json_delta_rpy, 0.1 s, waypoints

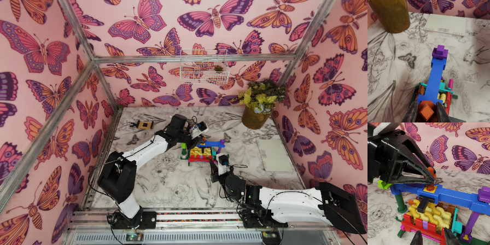R 219 -72 181, 93 34 -17, 34 -94 0, 23. L 327 -28 192, 20 -83 -52, -98 -22 -4, 24. Camera -120 61 885, 63 1 -78, -1 -100 -2

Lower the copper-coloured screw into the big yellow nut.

{"right": {"position": {"x": 0.1, "y": 0.2, "z": -0.9}, "rotation": {"roll": -0.2, "pitch": -0.2, "yaw": 0.0}}, "left": {"rotation": {"roll": 0.4, "pitch": 0.4, "yaw": 0.1}, "grip": 0.38}}
